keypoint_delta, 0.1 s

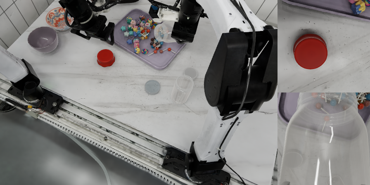R 147 505 482, 5 96 28, 28 -28 92, 72. L -135 541 482, 23 97 8, 89 -18 -42, 93. Camera 681, 0 89 45, 100 0 0

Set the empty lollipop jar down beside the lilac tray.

R505487480435483540438484515 L491483497532471480558497528
